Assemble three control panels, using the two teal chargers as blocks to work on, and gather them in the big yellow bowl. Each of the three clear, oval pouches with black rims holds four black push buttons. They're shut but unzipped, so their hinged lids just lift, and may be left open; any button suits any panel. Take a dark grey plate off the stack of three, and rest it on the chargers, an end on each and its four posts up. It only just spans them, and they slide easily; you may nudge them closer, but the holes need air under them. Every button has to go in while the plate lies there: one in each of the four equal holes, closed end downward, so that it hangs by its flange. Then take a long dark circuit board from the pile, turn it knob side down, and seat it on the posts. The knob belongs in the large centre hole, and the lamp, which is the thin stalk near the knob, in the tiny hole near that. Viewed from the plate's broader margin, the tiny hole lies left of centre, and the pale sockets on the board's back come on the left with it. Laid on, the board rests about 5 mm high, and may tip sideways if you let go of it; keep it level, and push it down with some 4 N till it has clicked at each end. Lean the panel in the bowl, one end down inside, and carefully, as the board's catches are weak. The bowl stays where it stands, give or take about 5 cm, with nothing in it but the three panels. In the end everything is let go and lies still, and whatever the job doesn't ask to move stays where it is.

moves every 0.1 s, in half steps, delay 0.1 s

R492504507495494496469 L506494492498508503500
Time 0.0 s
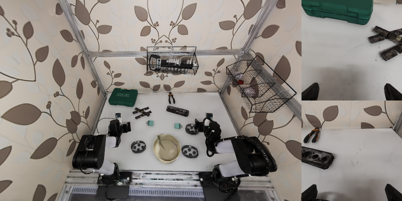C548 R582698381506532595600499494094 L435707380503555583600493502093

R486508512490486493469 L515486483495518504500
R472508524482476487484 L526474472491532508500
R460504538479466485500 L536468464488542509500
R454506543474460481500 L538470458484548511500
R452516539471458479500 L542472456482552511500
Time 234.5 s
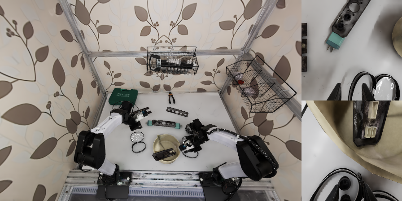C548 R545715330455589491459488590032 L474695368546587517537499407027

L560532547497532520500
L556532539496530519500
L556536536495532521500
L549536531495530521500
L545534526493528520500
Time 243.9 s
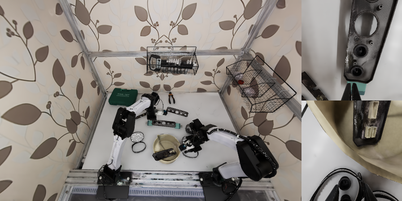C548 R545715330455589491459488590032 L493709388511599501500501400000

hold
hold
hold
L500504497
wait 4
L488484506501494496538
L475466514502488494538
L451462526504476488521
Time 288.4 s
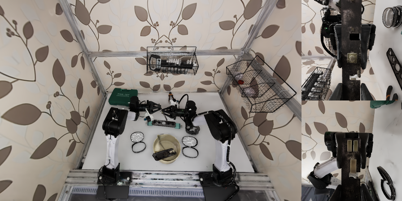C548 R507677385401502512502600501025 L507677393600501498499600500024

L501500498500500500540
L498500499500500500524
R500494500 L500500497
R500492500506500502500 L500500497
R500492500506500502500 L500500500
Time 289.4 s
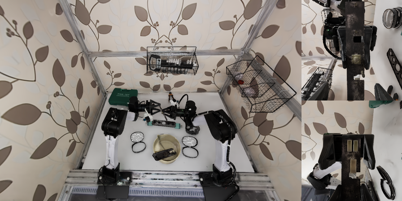C548 R507678385401502512503600501025 L503676391600501499499600499064

R504518498521486481500 L423520486463486513500
R504522495526480475500 L439532488457484515500
R506524492531476471500 L452546487447484518500
R507526488533474469500 L457556491441480519500
R508534479531472468500 L455558494439478519500
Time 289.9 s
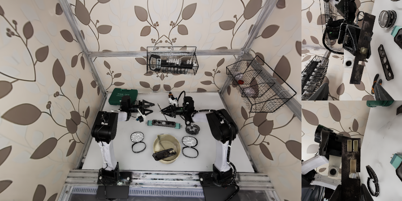C548 R506680386401514504515596523025 L492675390599510508492598480064

R507540470528472466500 L454556496437476521500
R508542469526472465500 L455554494437476521500
R510548470526472465500 L455548494439476519500
R510558473524474463500 L455540497441476519500
R512572474521476461500 L454536496443476520500
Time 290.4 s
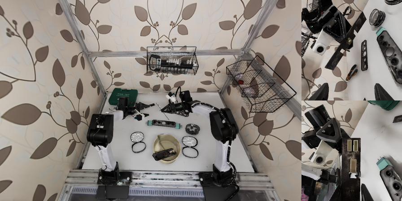C548 R506679387405530497525583550025 L485681389596524516487586451064

R511578471518476459500 L454534496443474520500
R509572472521476458500 L453534493441474519500
R507564473522474459500 L454534491440474518500
R509560474522474459500 L453534490440474518500
R509560477522476459500 L454532488440474518500
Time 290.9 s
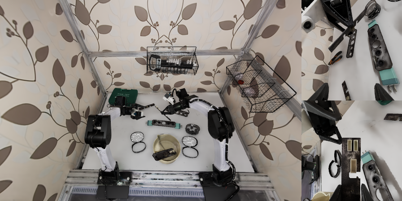C548 R507686386414551495533562571025 L478685390589541520486566426064

R511562478522476459500 L452532487438474517500
R511562478522476459500 L453534486438474517500
R511558481522476459500 L452538484438474517500
R512556484524478461500 L453544483435474517500
R513556485524478461500 L454550481433474517500
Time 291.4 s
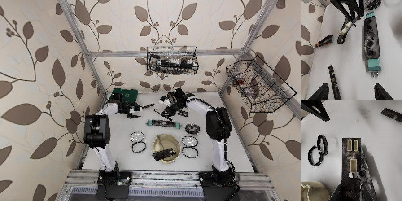C548 R508692385427568498532536588025 L471686391580556520493543410064

R513554485525478459500 L454554481431474516500
R513550485527478460500 L455554477431474516500
R512552487527478460500 L455550477435474514500
R514552488528478461500 L459546478441476513500
R515554486521484468500 L471540479452484507500
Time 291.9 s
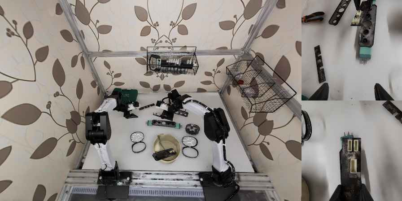C548 R508699386444583508522506597025 L463690391570570512505513401064

R516550485511490476500 L481534479465490504500
R515538486505494484500 L488530479474494501500
R511530488501496488500 L492526484480496497500
R509530484499496492500 L494524488482496497500
R507532480497498490500 L493524490485496497500
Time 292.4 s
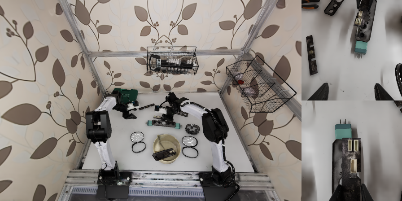C548 R510705386451586512517495598025 L461691390568573508508504400064

R507534478496498492500 L496520492487498498500
R504530478496498492500 L499512494492498497500
R505522479493498492500 L501504496
R504516481492500494500
R504514481491500496500
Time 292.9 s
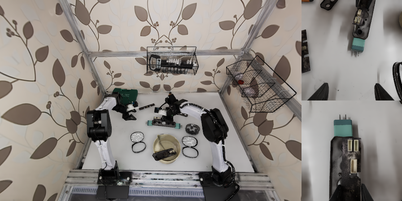C548 R510708386453587514515492599025 L460694389568573505509498400064

R504514481491500496500 L503498500
R504514481491500496500 L503498500
R504514481491500496500 L503498500
R506514482491500496500
R505512486492502497500
R504510491494502498500
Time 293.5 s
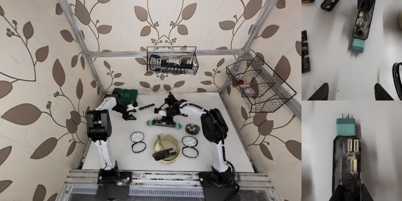C548 R510708384454588512514494599025 L460694389568573505509498400064

R504510495
R502506497
R501504498
hold
hold
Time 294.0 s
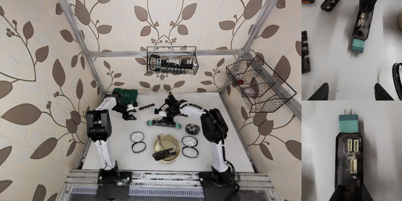C548 R510709383455589511515496599025 L460694389569573505509498400064

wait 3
R497506500
R494512501500498497500
R494518501
R496522502
R495520504500498497500
R496520505
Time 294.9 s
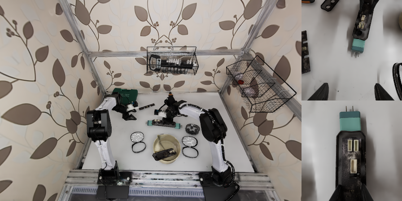C548 R510711383456589509515497599025 L460694389569573505509498400064

R500522500498498496500
R502524497496500495500
R505524494495500494500
R507528490493500492500
R512538487492500491500
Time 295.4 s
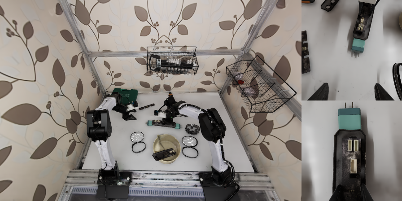C548 R510713383456589509515498599025 L460694389569573505509498400064

R517546480488500489500
R522556474485500487500
R527566467483500483500
R531574465481500481500
R535584459478500479500
R540592452475500477500
R545602446473500475500
R544596448473500475500
R544592448473500475500
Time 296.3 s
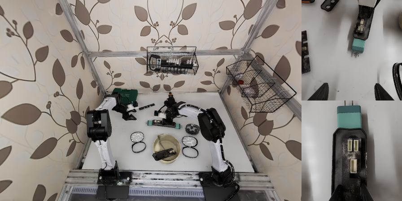C548 R510715383456589508515498599025 L460694389569573505509498400064

R536578454477500478500
R530566463481500481500
R524554471485500484500
R518542479487500488500
R514530488492500491500
R509518494495500494500
R503506502498498496500
R497496510503498500500
R498496509
R498498509
R500498507
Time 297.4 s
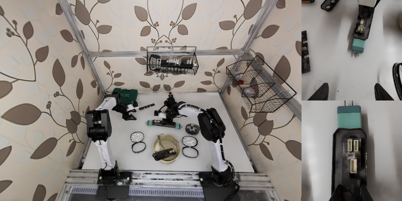C548 R510715383456589508515498599025 L460694389569573505509498400064

R500498507
R500498507
R500498507
R500498507
R501498506
R499498504
hold
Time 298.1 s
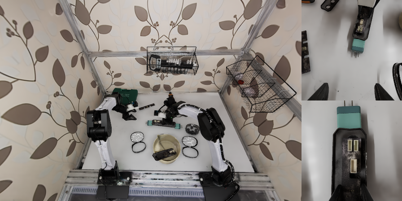C548 R510715383456589508514498599025 L460694389569573505509498400064

hold
hold
hold
hold
R502500501500502500514
R500500500500502500506
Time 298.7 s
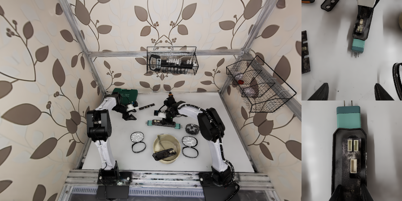C548 R510715383456590508514498599026 L460694389569573505509498400064

R500500500
hold
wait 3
R500488500
R501474498502500501500
R503462500
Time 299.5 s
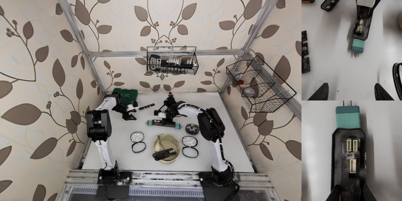C548 R510715384456590508514498599031 L460694389569573505509498400064

R506450499503500502500
R519430514504504501500
R534416525504506501500
R533420527506506502500
R548446536506508499500 L518506499500504500500
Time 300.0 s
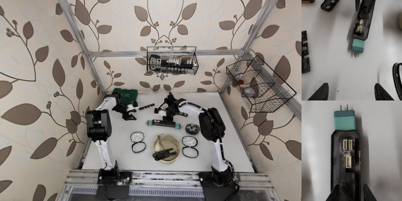C548 R512708387456589510517497598031 L460694389569573505509498400064

R557476537502508497500 L535512496502508501500
R564496547500508493500 L550516497503510500500
R567510554500510493500 L570524497503514500500
R566528551496508492500 L581528498503516500500
R567540544492508491500 L587534500503516500500
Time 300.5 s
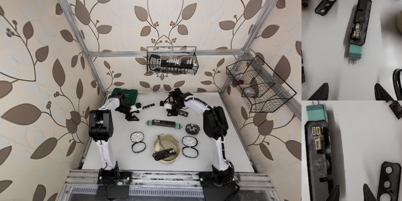C548 R523705397458590516525494597031 L468696387569572502504500400064

R547532527493504492500 L564534500500510500500
R546526529495504494500 L563542499499510502500
R547522530496504492500 L566546499499510502500
R552524538498506493500 L570546499499512502500
R551526532495506494500 L570546497499512502500
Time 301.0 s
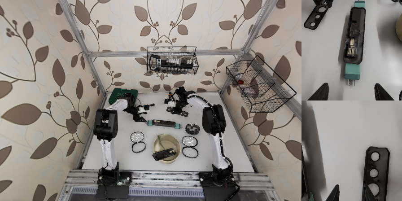C548 R533711407463591517531495595031 L483700386569572496493502400064

R545526523495506494500 L558542498499510502500
R534520518495504494500 L544534505499506502500
R526516512495502496500 L535530506500506503500
R522514511 L532526507
R520514507 L531522508502504501500
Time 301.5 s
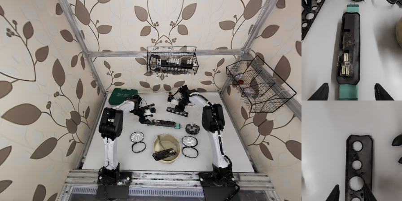C548 R539714413465592518536495593031 L492704384569572491487500401064

R519514504495500496500 L527518510
R518512503 L524520511502504501500
R516512502 L524520511
R516512505495500496500 L527520510502506501500
R514512501 L523516509
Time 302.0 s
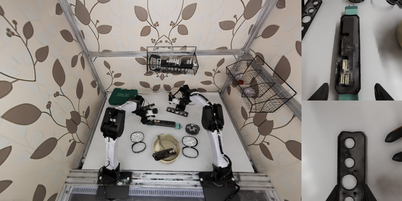C548 R541715415466592519537495593031 L495706383569572490485501401064

R512510497 L517514510
R509508492 L511512508
R508508493 L511512508
R508508493 L511512508
R508508493 L511512508
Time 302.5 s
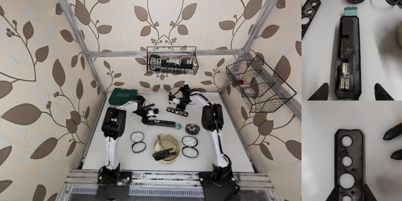C548 R542715416467593518537495593031 L496706384569572490484501401064

R506506495 L510510507
R505506496 L505506504
R501504498 L500502503
hold
hold
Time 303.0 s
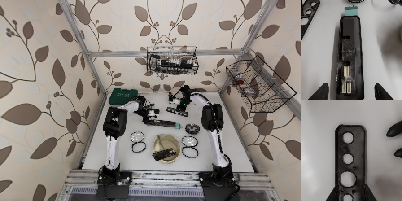C548 R543716415467593516537497593031 L497707384569572489483501401064

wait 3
L500512503
L501522506499498502500
L501524506
L500524503
L502520501497500500500
